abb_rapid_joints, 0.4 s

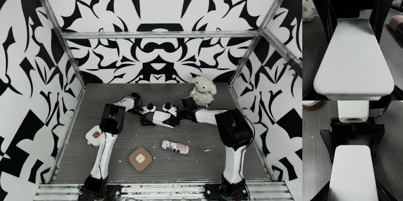R joints 20 118 68 -1 -42 -37, 408 -35 50, 21 79 -58, 96 -27 -1, 65. L joints -14 150 112 -47 69 86, 427 28 12, -24 -90 -36, -97 26 0, 89. Camera -122 67 885, 63 -1 -78, -1 -100 1
T_ROB_R: MoveAbsJ [20.0,118.3,68.3,-0.8,-41.6,-37.4], vmax, fine, tool0;
T_ROB_R: g_MoveTo 64.8;
T_ROB_L: MoveAbsJ [-13.9,150.4,112.4,-47.2,69.1,86.1], vmax, fine, tool0;
T_ROB_L: g_MoveTo 89.1;

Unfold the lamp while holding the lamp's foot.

T_ROB_R: MoveAbsJ [20.2,118.4,68.4,-0.7,-41.6,-37.3], vmax, fine, tool0;
T_ROB_R: g_MoveTo 24.3;
T_ROB_L: MoveAbsJ [-13.8,150.3,112.4,-47.7,69.0,86.3], vmax, fine, tool0;
T_ROB_L: g_MoveTo 47.1;
